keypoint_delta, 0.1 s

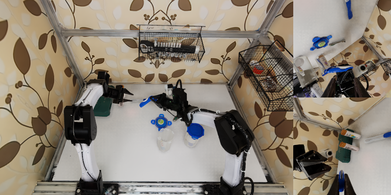R 33 704 579, -79 27 55, 39 91 12, 8. L -91 697 581, 82 54 19, 18 -55 81, 32. Camera 885, 0 77 64, 100 0 0

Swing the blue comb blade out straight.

R523481518474488445461476443 L505485501523445484524463515
